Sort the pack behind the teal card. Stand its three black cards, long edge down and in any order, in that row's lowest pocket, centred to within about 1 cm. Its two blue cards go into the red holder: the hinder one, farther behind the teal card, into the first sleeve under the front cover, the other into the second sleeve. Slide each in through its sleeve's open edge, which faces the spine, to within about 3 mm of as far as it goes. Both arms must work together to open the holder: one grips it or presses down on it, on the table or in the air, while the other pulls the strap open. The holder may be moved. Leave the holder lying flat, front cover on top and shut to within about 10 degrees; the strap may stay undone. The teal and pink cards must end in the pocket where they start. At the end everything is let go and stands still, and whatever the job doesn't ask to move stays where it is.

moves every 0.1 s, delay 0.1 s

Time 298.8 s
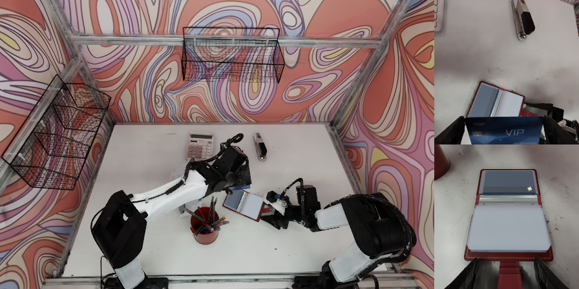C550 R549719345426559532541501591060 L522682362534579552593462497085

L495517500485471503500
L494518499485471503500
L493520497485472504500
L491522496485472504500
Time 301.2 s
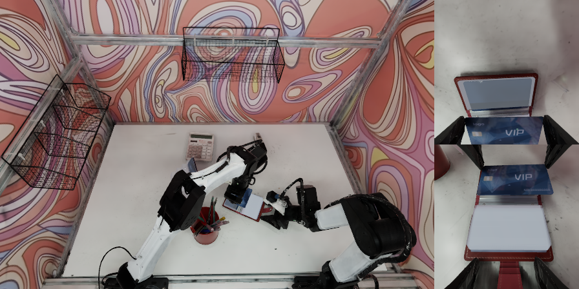C550 R549719345426559532541501591060 L524711359498600505543496590085

L487511498497497504500
L487510498497497504500
L487510498497497504500
L487510498497497505500
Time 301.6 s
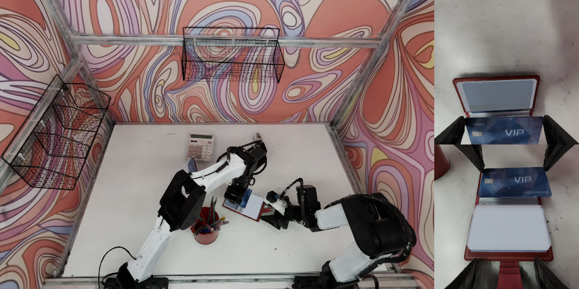C550 R549719345426559532541501591060 L523712359498600505542497591085

L489509498497498504500
L491507497498499504500
L493503497498500503500
L496500497
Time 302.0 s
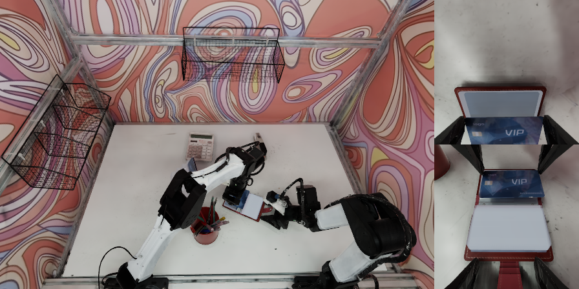C550 R549719345426559532541501591060 L521714359495600503541500591085

L498499499
hold
hold
L501499502
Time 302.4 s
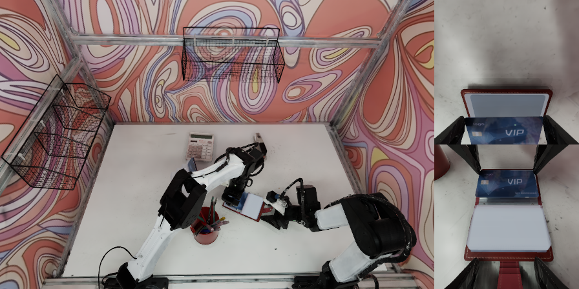C550 R549719345426559532541501591060 L520715358494600501540502591085

L501498502
L502498502
L502498502
L502498502
L501498502
L501499501
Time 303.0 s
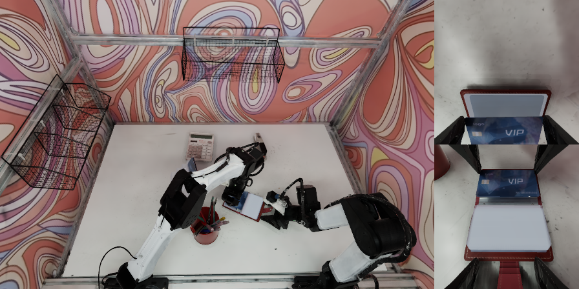C550 R549719345426559532541501591060 L520714358493600501540501591085

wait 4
L500503500501500501500
L500506500502500502500
L501507499502500503500
L501508499
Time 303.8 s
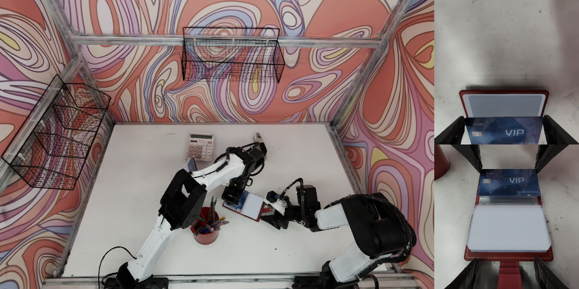C550 R549719345426559532541501591060 L520714359493600503541501591085

L502507499
L503505499
L503504499
L503503499
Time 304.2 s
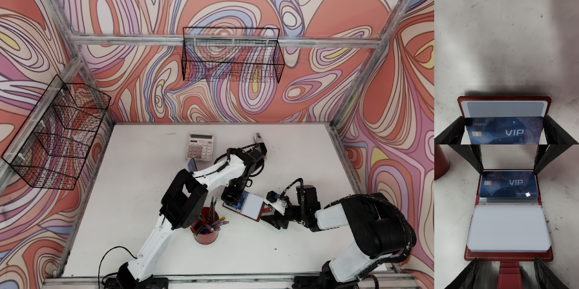C550 R549719345426559532541501591060 L519716359491600503540501591085

L503504498
L503504498
L503504498
L502504497
L502504497
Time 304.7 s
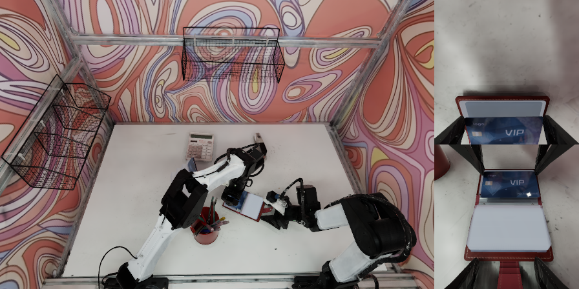C550 R549719345426559532541501591060 L519716360491600503540501591085

L502504497
L502502497
L502501498
hold
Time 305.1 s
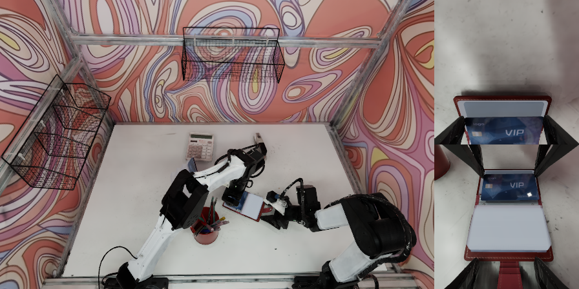C550 R549719345426559532541501591060 L520717359491600504540500592085

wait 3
R498500501
R496499503500501499500
R494499504
R492499505
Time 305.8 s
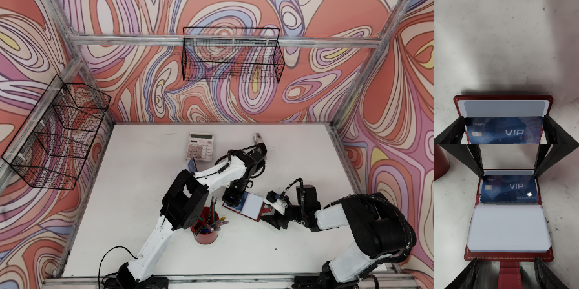C550 R549719345426559532541501591060 L520717359491600504540500592085

R491499506
R490500506
R490500507
R490500507
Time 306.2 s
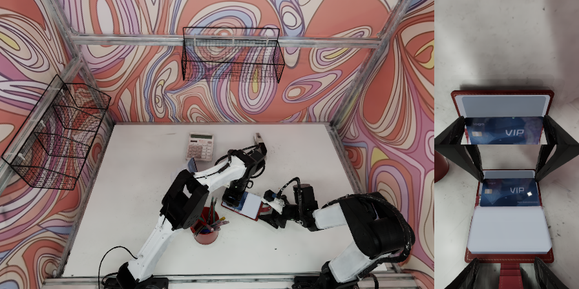C550 R547718346427560532541501591060 L520717359491600504540500592085

R492500506
R495500505
R496501504
R497501504
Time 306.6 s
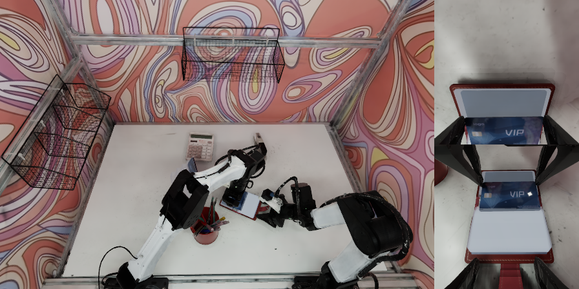C550 R545718347427560532541501591060 L520717359491600504540500592085

R497501504
R497501504
R497501504
R497501504
R497501504 L504500498
R497501504 L509500496
R497501504 L514500494499500499500
R497501504 L517500493499500498500
R497501504 L517501492499500497500
R497501504 L516501493499500496500
